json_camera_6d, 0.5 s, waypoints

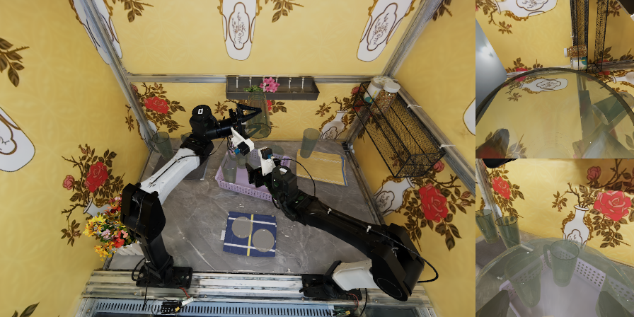R 75 15 775, -40 -57 72, 91 -33 24, 80. L 66 -130 683, 97 -25 4, 9 48 87, 80. Camera 883, -1 -63 -78
{"right": {"position": [0.075, 0.015, 0.775], "rotation": [-0.096, -0.753, -0.651, 0.914, -0.326, 0.243], "gripper": 0.080}, "left": {"position": [0.066, -0.130, 0.683], "rotation": [0.238, 0.839, -0.489, 0.087, 0.484, 0.871], "gripper": 0.080}}

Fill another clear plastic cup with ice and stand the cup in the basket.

{"right": {"position": [0.070, 0.000, 0.906], "rotation": [-0.035, -0.735, -0.678, 0.971, -0.186, 0.152], "gripper": 0.079}, "left": {"position": [-0.058, -0.108, 0.788], "rotation": [0.463, 0.196, -0.864, 0.543, 0.708, 0.451], "gripper": 0.067}}
